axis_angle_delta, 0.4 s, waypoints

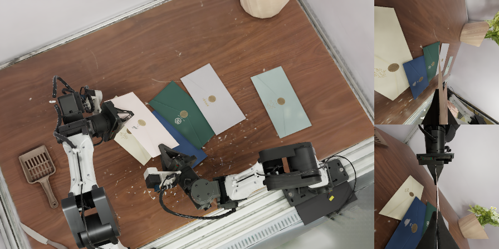R 259 74 141, 97 22 -10, 21 -55 81, 2. L 393 119 136, 11 -81 -57, 21 -55 81, 2. Camera -50 149 1398, 26 -13 -96, -43 -90 0

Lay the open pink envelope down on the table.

right position: 0.1 -0.1 0.0; rotation: -0.50 -0.26 -0.83 0.2; gripper: 0.0
left position: -0.2 2.1 1.4; rotation: -0.86 -0.50 0.13 0.6; gripper: 1.2
